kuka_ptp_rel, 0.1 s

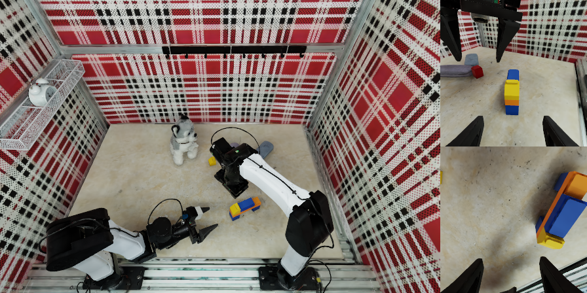R joints 38 96 86 -71 2 83, 277 -103 157, 15 8 -99, -72 -67 -16, 60. L joints -63 92 13 72 0 1, 173 -32 120, 45 -88 -13, -89 -45 0, 66. Camera -119 -73 887, 63 1 -78, 0 -100 -1

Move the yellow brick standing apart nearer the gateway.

R: PTP_REL {A1 -0.37, A2 1.43, A3 0.40, A4 2.17, A5 0.22, A6 -3.63}
R: GRIP(59.8)
L: GRIP(66.4)
